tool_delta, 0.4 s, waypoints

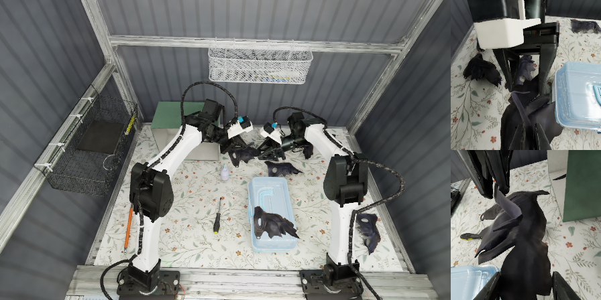R 148 707 549, -88 47 -7, 5 24 97, 46. L 72 645 538, 81 58 8, 11 -1 -99, 7. Camera 877, 1 78 62, 100 -1 0

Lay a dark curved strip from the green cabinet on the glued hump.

R500500500500500500489 L498495513502501501497
